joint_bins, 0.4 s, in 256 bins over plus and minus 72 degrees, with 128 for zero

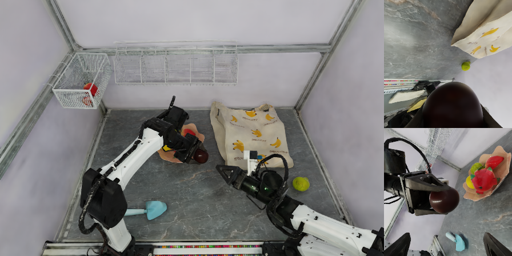R joints 40 57 19 34 -12 61, 240 -54 213, 60 79 -9, 33 -35 -88, 91. L joints -29 99 92 -60 36 -83, 298 24 213, -2 -67 -74, 72 -52 45, 48. Camera -112 57 891, 63 0 -78, -1 -100 -1

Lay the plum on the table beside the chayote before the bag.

131 160 143 147 130 129 242 128 128 128 128 128 128 15
